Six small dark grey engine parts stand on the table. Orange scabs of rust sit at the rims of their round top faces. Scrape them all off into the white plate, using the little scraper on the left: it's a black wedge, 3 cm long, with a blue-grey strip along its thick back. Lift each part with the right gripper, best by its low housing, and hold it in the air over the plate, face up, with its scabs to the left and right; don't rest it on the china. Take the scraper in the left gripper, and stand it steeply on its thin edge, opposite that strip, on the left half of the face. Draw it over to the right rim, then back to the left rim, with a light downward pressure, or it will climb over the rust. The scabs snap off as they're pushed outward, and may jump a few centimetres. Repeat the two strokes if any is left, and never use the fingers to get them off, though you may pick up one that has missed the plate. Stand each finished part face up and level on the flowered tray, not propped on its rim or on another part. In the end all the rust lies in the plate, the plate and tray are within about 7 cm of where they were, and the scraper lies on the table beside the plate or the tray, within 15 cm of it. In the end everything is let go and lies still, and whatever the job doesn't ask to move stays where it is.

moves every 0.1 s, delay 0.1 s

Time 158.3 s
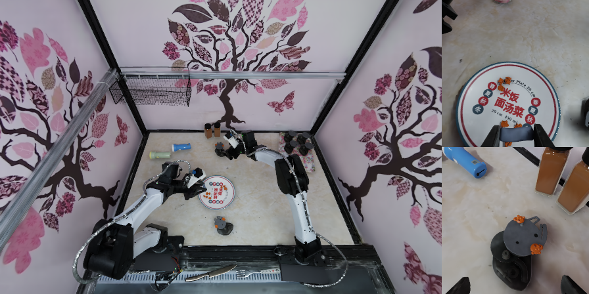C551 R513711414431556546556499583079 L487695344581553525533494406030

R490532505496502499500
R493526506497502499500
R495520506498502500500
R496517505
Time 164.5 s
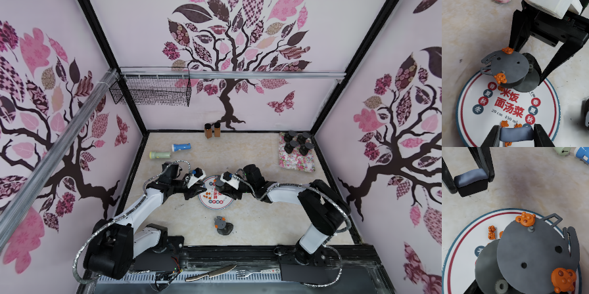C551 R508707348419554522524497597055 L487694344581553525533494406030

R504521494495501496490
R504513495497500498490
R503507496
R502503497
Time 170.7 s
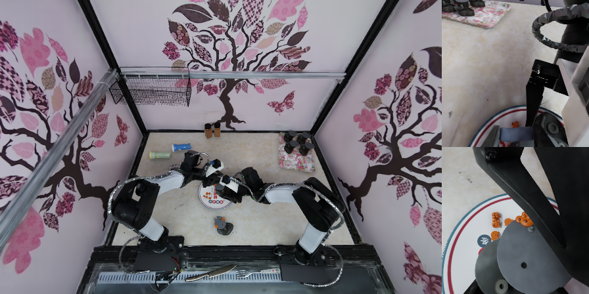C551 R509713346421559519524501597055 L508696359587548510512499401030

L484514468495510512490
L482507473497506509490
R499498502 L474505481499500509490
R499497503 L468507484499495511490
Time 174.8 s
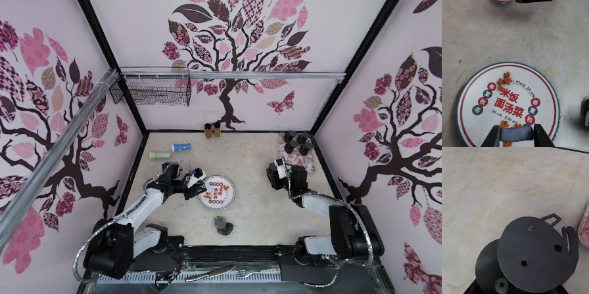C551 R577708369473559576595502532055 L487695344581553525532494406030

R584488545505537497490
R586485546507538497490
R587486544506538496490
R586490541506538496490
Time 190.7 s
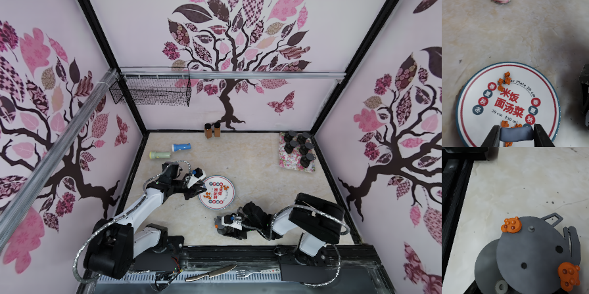C551 R511725305419558500501502600055 L487695344581553525533495406030

R506447500
R502436501502499503490
R500455501
R501479500
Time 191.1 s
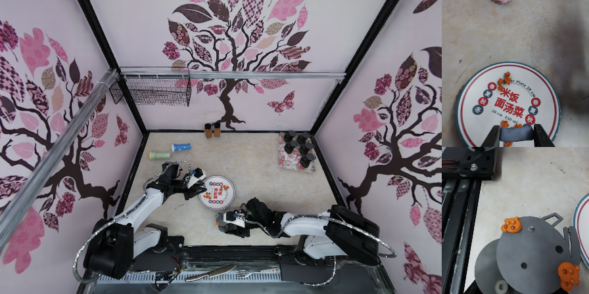C551 R512710305418557502502500600055 L487695344581553525533495406030

R503498498498498498490
R501498499
R497491501501498503490
R494487502502497505490
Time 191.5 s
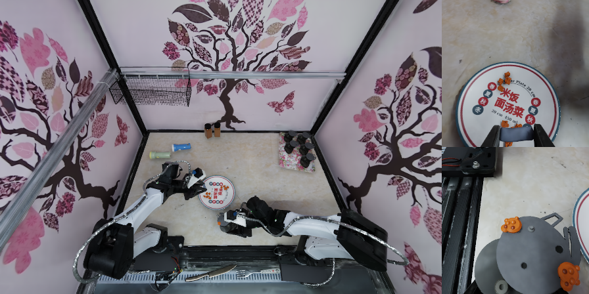C551 R514711304421562500503504600055 L487695344581553525533495406030

R493486502503497506490
R493486502503498506490
R494488524502502505490
R496489548502507504490
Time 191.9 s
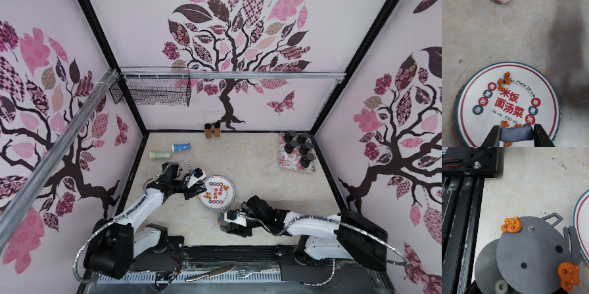C551 R514710305421561499502503600055 L487695344581553525533495406030

R499492567502510503490
R502499569502510501490
R503503563500508500490
R502504560500508500490
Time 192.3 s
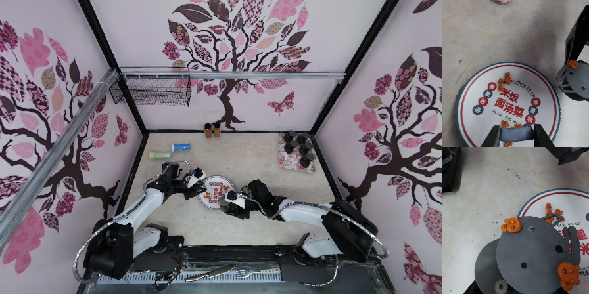C551 R514707327420558511515502599055 L487695344581553525533495406030

R496508548499506500490
R491513537499504500490
R486518519
R484519508
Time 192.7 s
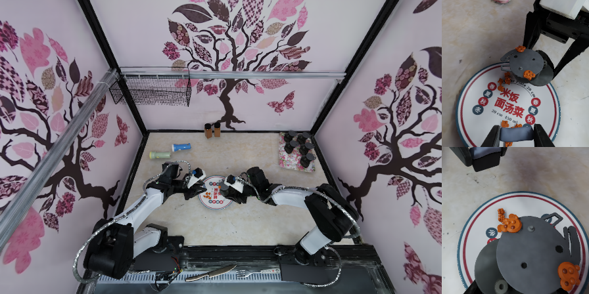C551 R513709344421558519524501597055 L487695344581553525533495406030

R487513502
R488508501
R492503501
R495503501
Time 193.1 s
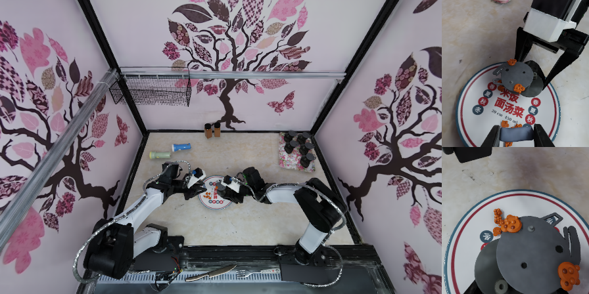C551 R510713345421558517522501597055 L487695344581553525533495406030

R497504500
R498505499
R498506499
R498506498
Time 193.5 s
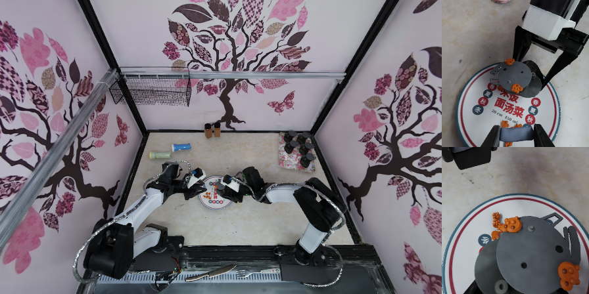C551 R510712346420557518522501597055 L487695344581553525533495406030

R499505499
R499503499
hold
hold
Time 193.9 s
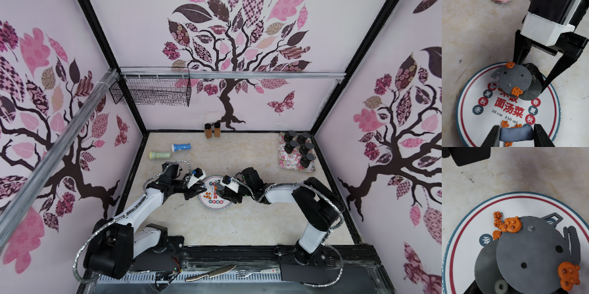C551 R509714345421558518523502597055 L487695344581553525533495406030

hold
hold
hold
L508495509501502498490
L516490517502505497490
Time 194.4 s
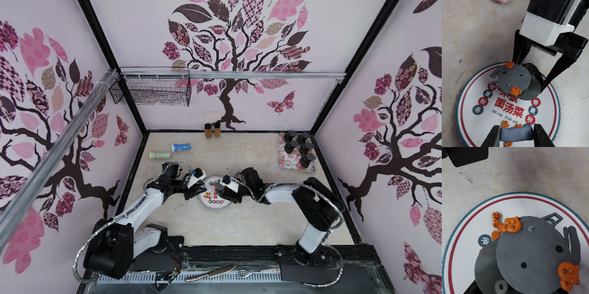C551 R509714346421558518524502597055 L487695344581553525533495406030

L526490522503506492490
L535491520505507488490
L535498514504506487490
L533501512504505487490
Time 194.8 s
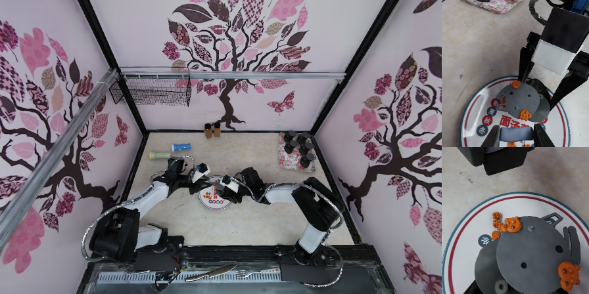C551 R509714346421558518524502597055 L494693350585549522528495404030

L524508509503503490490
L517514505502502493490
L510515502501501496490
L506516500501501497490
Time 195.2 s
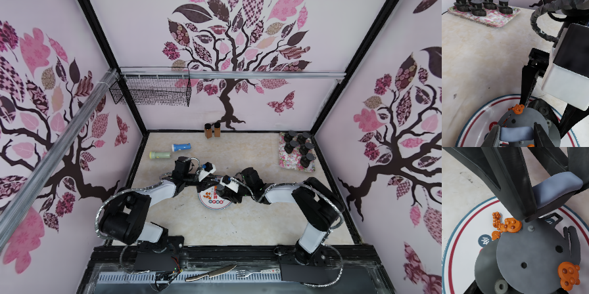C551 R509714346421558518524502597055 L501696353589541521525495403030

L504516499
L503517498
L509514499
L514510501
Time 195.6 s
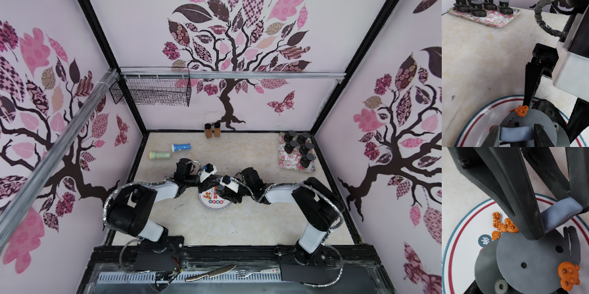C551 R509714346421558518524502597055 L503699354590539521524496403030

L518508504
L519506509
L521504515
R499498500 L521504518
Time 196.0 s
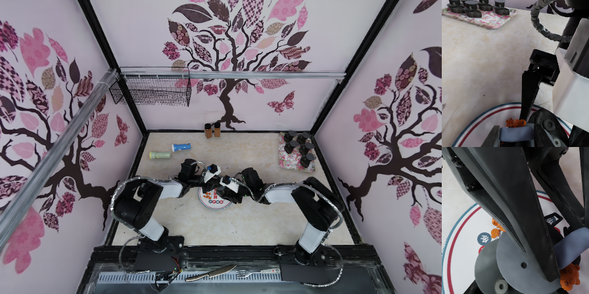C551 R510715346422559519525503597055 L508701355590539519522495403030

R497496498 L523499520501498499490
R493494494501496503490 L524495520503498497490
R489492490501493504490 L519492516504499497490
R486490487501491506490 L515491512505499496490
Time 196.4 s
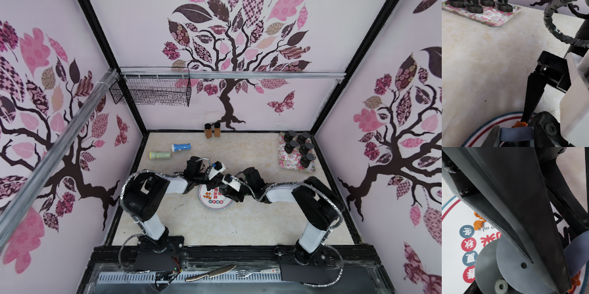C551 R513717349426563524532501595055 L512703358589541518524491403030

R483488485501490506490 L512489510507500496490
R483488485501489507490 L511489509507500497490
R483488485501489507490 L511489509508500497490
R483488485501489507490 L511490509507500497490
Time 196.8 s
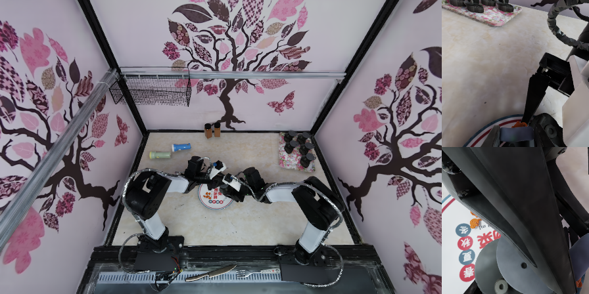C551 R514717349426563525533501595055 L513703359590541518524490403030

R485489486501491506490 L509492508506500497490
R496495496501496502490 L502500505
L501501502
R503500503
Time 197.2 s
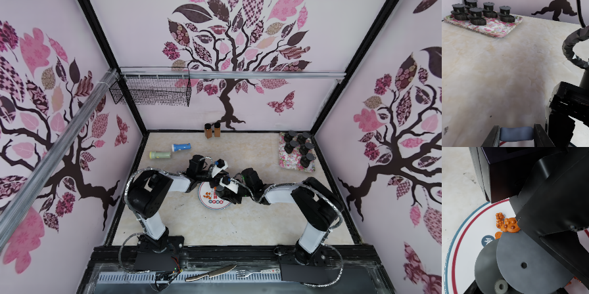C551 R508714345420557517522502598055 L516700361591536520523495403030

R504501505500503499490 L499503499
R504501505499503499490 L498504499
R504501504499503499490 L498504498
R503501503499503499490 L498503498
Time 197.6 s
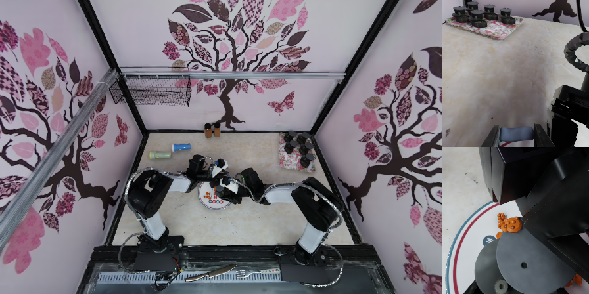C551 R508714344420557516521502598055 L516699362591536521524496403030

R502501503 L498503498
R502501502 L498503498
R502500502 L498503498
L498503498
L499503498
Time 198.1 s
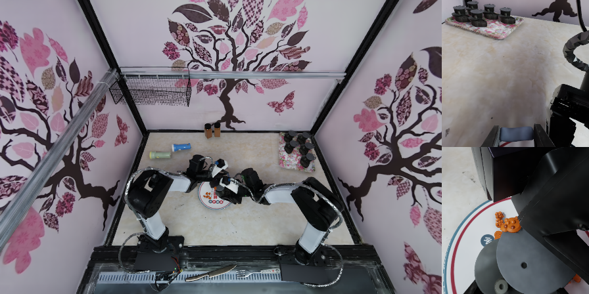C551 R509714345420558517523502597055 L516700361591536521524496403030

L499502498
R500498501 L499502498
R500498501 L499502499
R500498501
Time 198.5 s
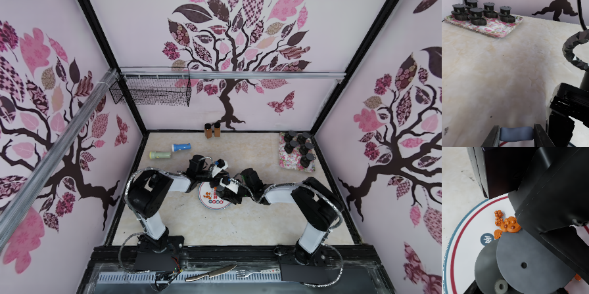C551 R509714345421559517523503597055 L516700361591537520524495403030

R500498501
R499498501
R499498500 L496498495500506498490
R499498501 L492494492500511496490
R499498501 L487491487499510499490
L485488484500507501490
L485488482500499507490
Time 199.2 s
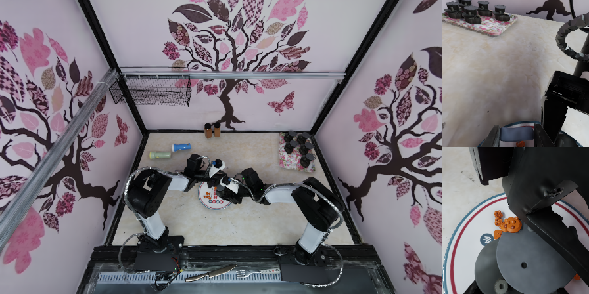C551 R509714345421558517523503597055 L513700360592537515519492402030

L483488482500493511490
L480500483498484514490
L478513485496477517490
L482520489494478518490
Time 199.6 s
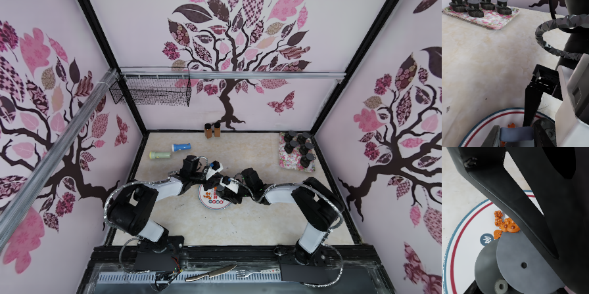C551 R509714345421558517523503597055 L508697354587544521526494404029

L486517499494480518490
L485509502496486514490
L480507498496490511490
R499498501 L473509491494489511490
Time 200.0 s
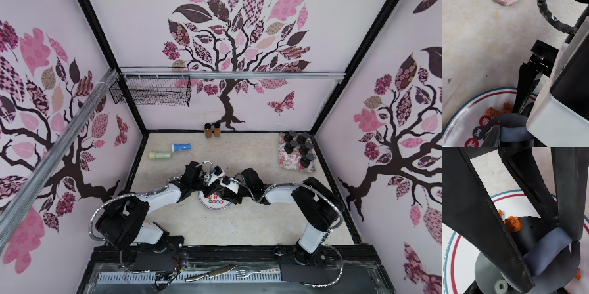C551 R509714345421559517523503597055 L506700350577556530539496408029

R499498501 L469512485493487513490
R499498501 L467515480492485514490
R499498501 L466518477490485515490
R503502504 L462524474487483517490
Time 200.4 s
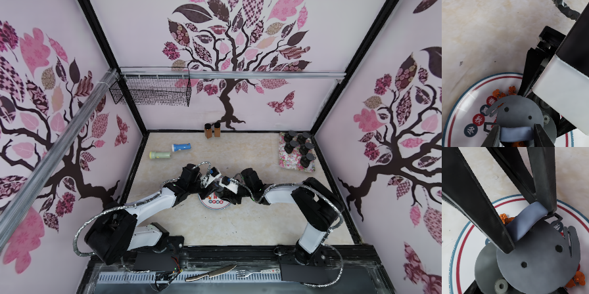C551 R507713343419557515520504598055 L500699347570561537548498412029

R507504507501504497490 L458530472485483518490
R510507510501506496490 L461522479489493510490
R510507511501506496490 L465512487493505502490
R503504500 L479489501502515491490
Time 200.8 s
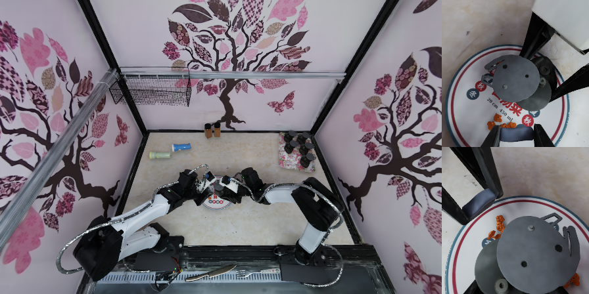C551 R509713346420557519524502597055 L491703342560570538558496418030

R498503493 L494471505509525482490
R497502490498497500490 L505468500511527482490
R497502490498497500490 L510468499512526483490
R498502492498497500490 L512471498511520488490
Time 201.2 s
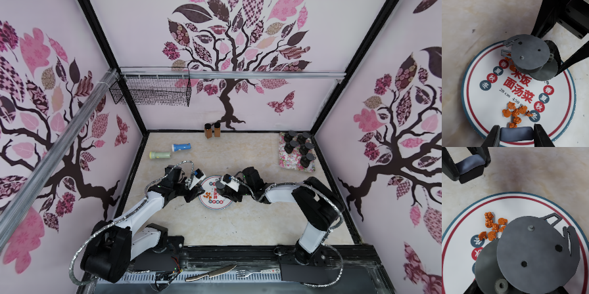C551 R510713347421558521526500597055 L484701345571563532548490413030

R499502493498498500490 L511476498509514491490
R500502495 L508481499506509495490
R500501496 L506485500505506496490
R500501497 L504486502504504497490
